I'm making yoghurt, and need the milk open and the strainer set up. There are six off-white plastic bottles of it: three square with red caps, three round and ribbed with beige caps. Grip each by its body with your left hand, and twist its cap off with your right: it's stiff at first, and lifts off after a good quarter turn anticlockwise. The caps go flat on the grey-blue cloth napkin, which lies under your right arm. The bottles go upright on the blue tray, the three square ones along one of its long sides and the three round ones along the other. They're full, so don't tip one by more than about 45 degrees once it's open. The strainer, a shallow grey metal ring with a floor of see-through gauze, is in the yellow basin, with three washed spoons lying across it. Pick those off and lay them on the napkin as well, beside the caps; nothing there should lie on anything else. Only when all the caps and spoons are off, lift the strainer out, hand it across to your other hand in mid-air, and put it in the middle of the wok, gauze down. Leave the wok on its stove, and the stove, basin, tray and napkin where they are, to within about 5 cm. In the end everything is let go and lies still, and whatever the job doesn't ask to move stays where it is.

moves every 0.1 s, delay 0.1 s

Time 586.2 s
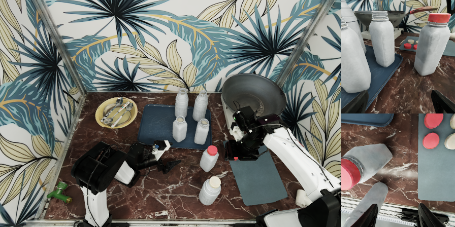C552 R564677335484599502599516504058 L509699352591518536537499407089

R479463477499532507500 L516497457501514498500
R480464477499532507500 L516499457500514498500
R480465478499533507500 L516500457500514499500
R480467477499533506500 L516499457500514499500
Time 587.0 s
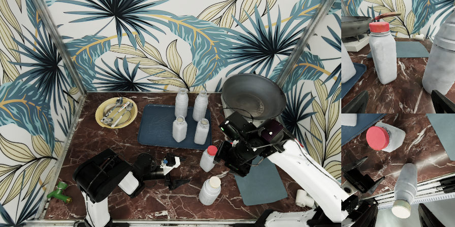C552 R547660319477597507585524453058 L521696331598514513513500401089

R492491485500522501500 L508503474498508500500
R490492484500519500500 L509505473498508500500
R492492488501516501500 L507507476497507501500
R496496493500514499500 L506507479497506501500
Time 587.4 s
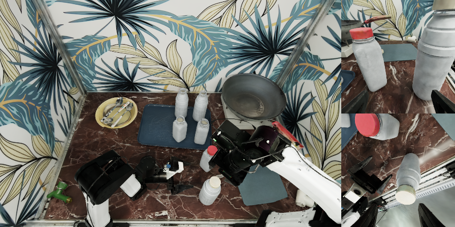C552 R542659313478597508575522438058 L524694325599512506506502400089

R498501496500511497500 L505509482497505501500
R498503497500508496500 L505509482496505502500
R499503497500506496500 L505510483496505502500
R499503497500505496500 L505510484496505502500
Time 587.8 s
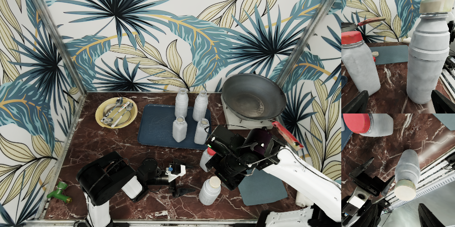C552 R541660311481598507570518431058 L526694322599511502502503400089

R500504497500505496500 L505510485496504502500
R500504497500505496500 L505510485496504502500
R501503498500504497500 L504510488496504502500
R503501499501503498500 L503510491496503502500
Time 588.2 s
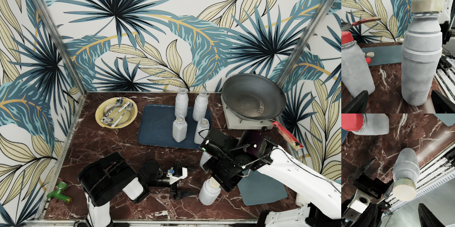C552 R539662309484599505567515428058 L528694319599511499499502400089

R504500499 L502509493497502502500
R504500499 L501509492497502502500
R504500499 L501509492497502502500
R504500500 L501509492497502502500
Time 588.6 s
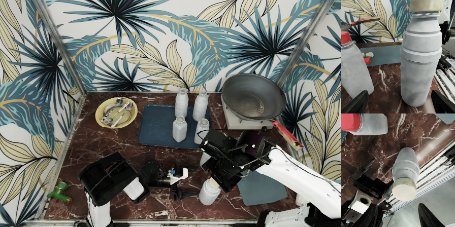C552 R539662309485599505566514426058 L528694319599511498498502400089

R504499500 L500508494497501502500
R504499500 L499505496
R503499499 L499503498
R502498499 L499503498
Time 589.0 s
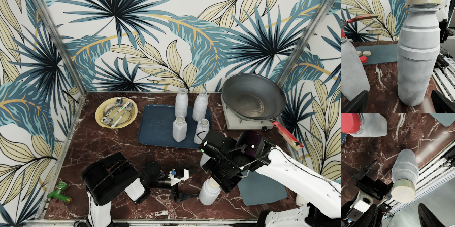C552 R539662309486599506566514426058 L529696318599512497497500400089

R501498499 L498503498
L498502499
L499502500
L500500501
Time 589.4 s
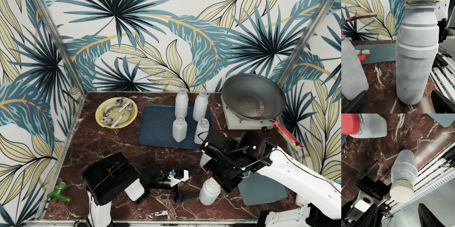C552 R540662309486599507566514426058 L528696317599513497497499400089

hold
L504501498500501500500
L508501495500503500500
L514502492500505500500
L519501492500505499500
L522500493501505499500
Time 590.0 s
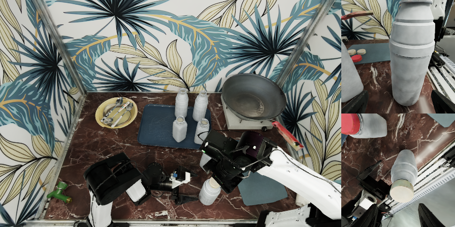C552 R540662309486599507566514426058 L530698315599513493493499400089

L522501493500505499500
L521500496501503499500
L519500499
L516500500
